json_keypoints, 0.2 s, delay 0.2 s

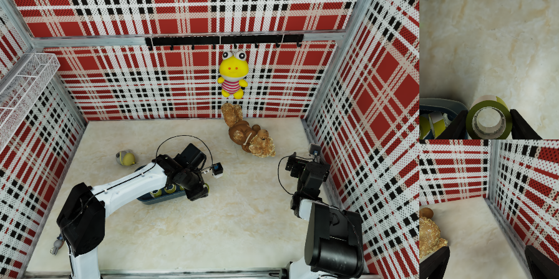R 414 -433 152, 91 -34 -24, -34 -94 4, 86. L 315 -36 108, 18 -39 -90, -94 -34 -4, 47. Camera -101 -70 904, 63 1 -78, -1 -100 -1
{"right": {"points": [304.8, -392.6, 180.4, 432.1, -383.5, 149.5, 395.8, -483.4, 153.5]}, "left": {"points": [293.9, 10.5, 216.3, 284.0, -47.4, 106.5, 346.7, -24.6, 109.1]}}

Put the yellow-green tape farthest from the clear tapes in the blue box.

{"right": {"points": [304.6, -392.8, 180.3, 431.8, -383.7, 149.3, 395.5, -483.6, 153.3]}, "left": {"points": [330.1, 144.2, 226.2, 337.4, 83.3, 120.3, 382.5, 96.2, 126.6]}}
